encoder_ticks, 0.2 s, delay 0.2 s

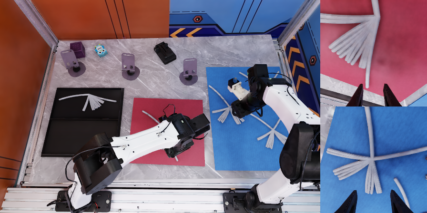R joints 0 105 72 -52 -2 -27, 347 -299 59, 10 5 -99, 46 -89 0, 50. L joints -60 120 91 -62 0 -89, 192 -36 51, -1 0 -100, 48 -88 -1, 31. Camera 18 4 863, 40 3 -92, 1 -100 -2
2044,3240,2862,1456,2031,1744,50,1363,3411,3085,1341,2052,1031,31

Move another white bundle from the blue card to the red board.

2042,3239,2858,1449,2039,1744,50,1363,3411,3085,1341,2052,1031,32
